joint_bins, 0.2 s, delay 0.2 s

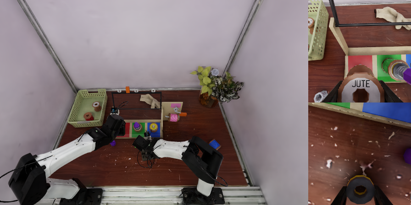R joints 59 100 56 -31 12 44, 215 -37 23, 30 6 -95, 21 -98 0, 39. L joints -37 79 52 -23 -26 -27, 331 142 157, 73 -1 -69, -2 -100 -1, 53. Camera -112 -68 900, 63 0 -77, -1 -100 -1

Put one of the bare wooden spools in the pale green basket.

128 128 128 128 128 128 0 128 129 129 128 128 128 36
